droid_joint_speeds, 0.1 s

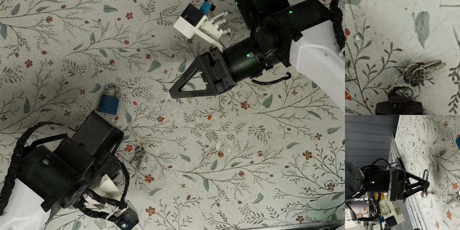R joints 18 112 83 -58 -71 -5, 299 -33 167, -29 90 -31, 22 -25 -94, 20. L joints -42 85 50 -49 6 100, 178 120 45, 0 -14 -99, -61 79 -11, 32. Camera 164 8 760, 16 -4 -99, -9 -100 3

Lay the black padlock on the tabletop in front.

[0.01, 0.03, 0.01, -0.07, -0.07, -0.02, 0.79, 0.16, 0.00, -0.04, 0.07, -0.01, 0.15, 1.00]
